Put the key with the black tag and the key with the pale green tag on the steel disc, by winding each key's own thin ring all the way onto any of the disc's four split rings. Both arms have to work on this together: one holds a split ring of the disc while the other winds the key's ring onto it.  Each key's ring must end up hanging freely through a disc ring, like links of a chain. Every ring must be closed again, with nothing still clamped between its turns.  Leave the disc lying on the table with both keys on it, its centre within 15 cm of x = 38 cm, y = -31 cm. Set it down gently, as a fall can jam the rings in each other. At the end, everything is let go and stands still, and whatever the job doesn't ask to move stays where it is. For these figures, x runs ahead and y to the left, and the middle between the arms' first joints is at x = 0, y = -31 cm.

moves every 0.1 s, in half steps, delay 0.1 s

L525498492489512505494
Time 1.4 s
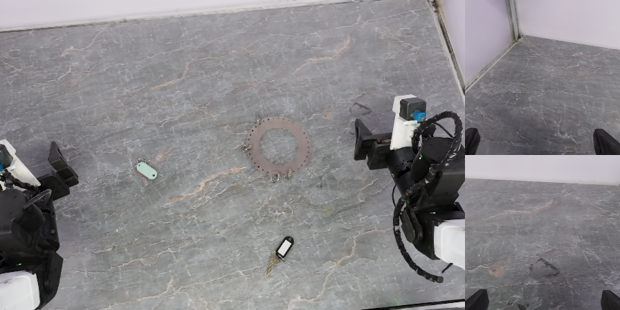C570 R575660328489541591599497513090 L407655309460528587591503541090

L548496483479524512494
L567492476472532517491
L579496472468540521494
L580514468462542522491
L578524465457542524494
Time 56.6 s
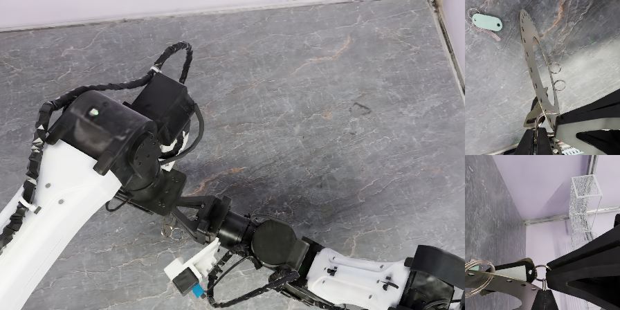C570 R477642283409503542505402517002 L472640285497600496591501459002

R498496500
R498496500
R498496500
R498496500
R500496500
R500496500 L504500498
R500496500 L504500498
R500496500 L504500498
R500496500 L504500498
R500496500 L504500498
R500496500
R500496500
R500496500
R500496500
R500496500
R500496500
R502492500504500500499
R502488500506500499499 L502502498
R504484500510500497499
R506480499515500495499
R504480498513500495499
R502478500510500497499
R500480500508500499499
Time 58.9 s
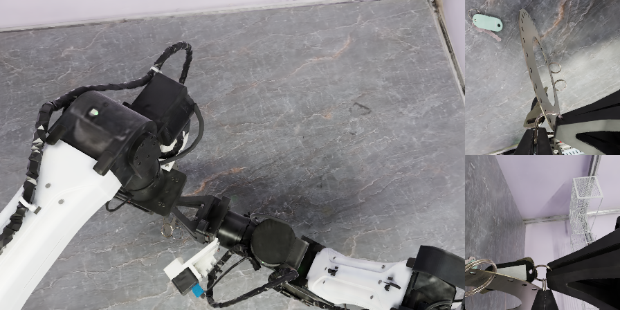C570 R477642283409504542503401514002 L472640285497600496591501459002

R500480500506500501499
R500478500506500501499
R500478500506500503499
R500478500506500503499
R500478500506500503499
R500478500
R500480500
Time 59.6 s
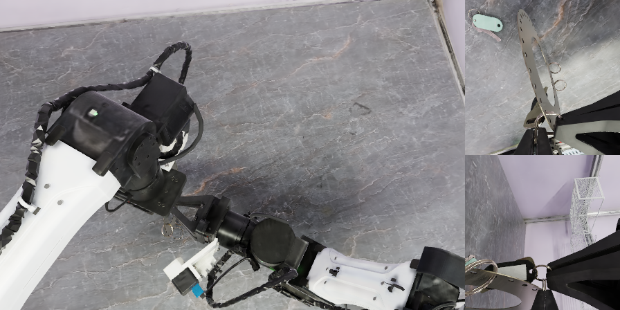C570 R477642283409504542501401513002 L472640285498600497591501459002

R500482502
R500484502
R500484500
R500484502
R500484502
R500490500
R500496500499500506499
R498500500497500506499
R498506500497500508499
R498510498495500508499
R498516498493500509499
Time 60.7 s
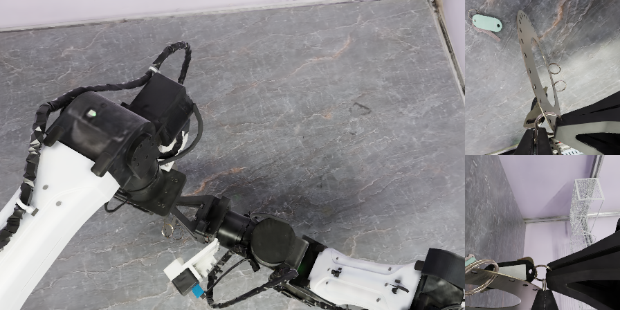C570 R477641283409505542501401512002 L472639285498600497591501459002

R498520496493500509499
R498526496491500507499 L502502500
R501530494491500505499
R502534496490500503499 L504500498
R502534496492500503499 L504500498
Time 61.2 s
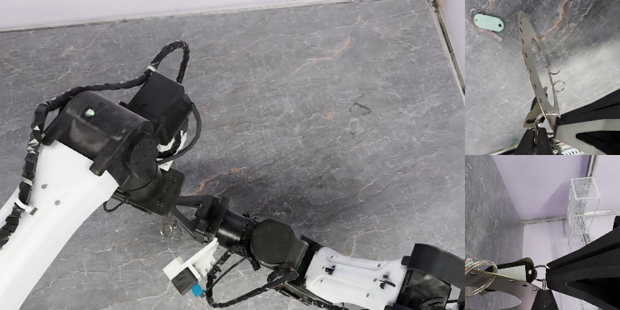C570 R477641284409501541505401514002 L472639285498600497591501459002

R502534496492500501499 L504500498
R504534496492500499499 L506502499
R504534496492500497499 L506502499
R504534496492500497499 L506500499
R504534496492500497499 L506500499
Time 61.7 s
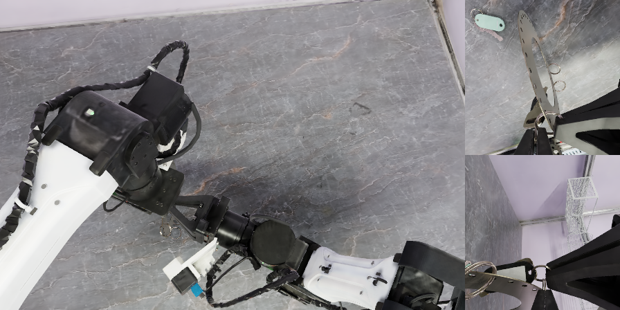C570 R477641284409500541507401514002 L472639285497600497591501459002

R504534496492500497499 L506500499
R505534494492500495499 L506500499
R504532496493500493499 L506502499
R504534496493500493499 L506500499
R507536495493500493499 L506500499
R509538493493500493499 L506500499
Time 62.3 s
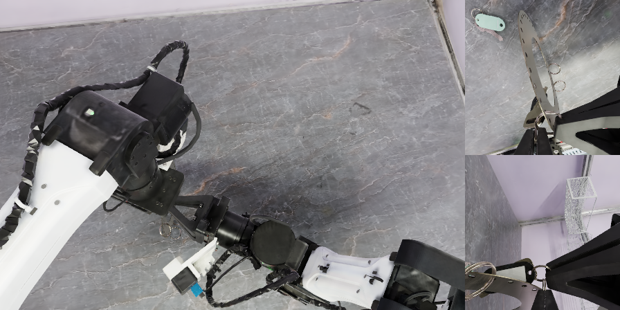C570 R476642284409499541508401515002 L471639285497600497591501459002

R509540491493500493499 L506500499500500498500
R511542491493500493499 L506500499
R511544491493500493499 L504500498
R511546489491500491499 L504500500
R511548489491500491499 L502500500504500498500
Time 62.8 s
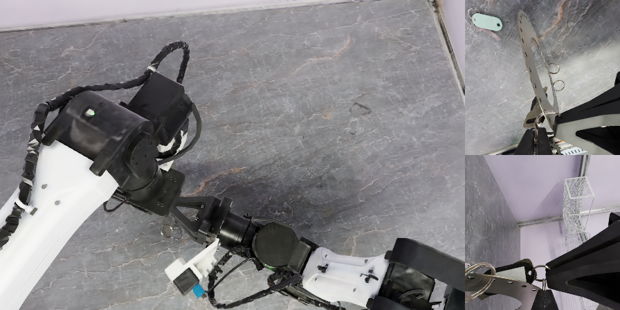C570 R477642283409497541511402515002 L472639285498600496591500459002

R511550489491500489499
R509550489491500489499 L500500502508500497500
R507548491489500489499 L498496504515500495500
R507546491489500491499 L498492504519500494500
R507544491489500491499 L498492504521500494500
